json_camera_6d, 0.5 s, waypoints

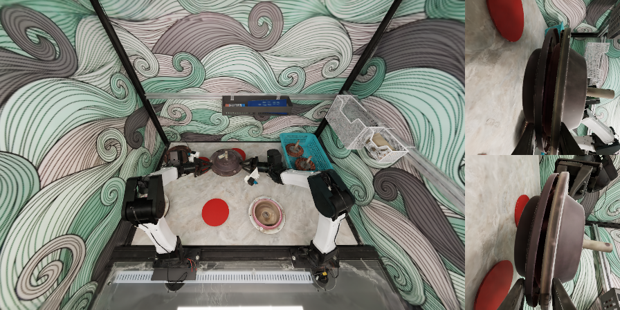R 57 58 796, -92 -6 39, -24 -69 -69, 25. L -127 60 790, 90 -8 42, 25 -70 -67, 25. Camera 795, 0 -65 -76
{"right": {"position": [0.057, 0.058, 0.796], "rotation": [-0.310, 0.725, -0.615, -0.243, -0.686, -0.686], "gripper": 0.025}, "left": {"position": [-0.127, 0.060, 0.790], "rotation": [-0.348, -0.711, 0.611, 0.250, -0.699, -0.670], "gripper": 0.025}}

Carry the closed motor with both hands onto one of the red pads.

{"right": {"position": [0.096, -0.043, 0.889], "rotation": [-0.407, 0.705, -0.581, -0.233, -0.695, -0.680], "gripper": 0.000}, "left": {"position": [-0.077, -0.052, 0.895], "rotation": [-0.249, -0.740, 0.625, 0.265, -0.672, -0.691], "gripper": 0.000}}
